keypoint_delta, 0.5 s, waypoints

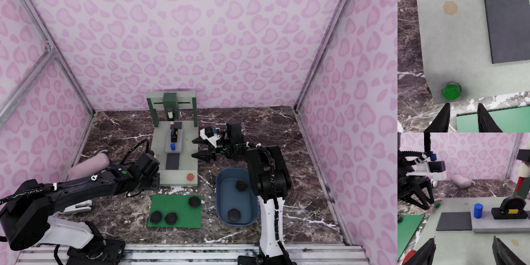R -43 771 529, -99 13 1, 2 2 100, 67. L -213 830 413, 15 88 45, 99 -10 -13, 35. Camera 898, -3 78 62, 100 3 0

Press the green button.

R500500500500500496500500505 L496500504490496518480488518
